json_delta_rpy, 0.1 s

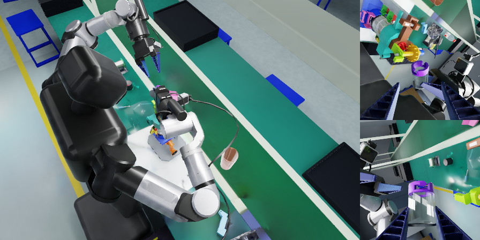R 289 58 435, 21 89 -41, -21 -37 -91, 37. L 330 134 465, -6 -78 -62, 56 -54 62, 62. Camera 26 -536 1228, 29 45 -84, 83 -55 0

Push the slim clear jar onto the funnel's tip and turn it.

{"right": {"position": {"x": 3.4, "y": 4.6, "z": 0.7}, "rotation": {"roll": 0.0, "pitch": 0.2, "yaw": -0.4}, "grip": 0.21}, "left": {"grip": 0.59}}
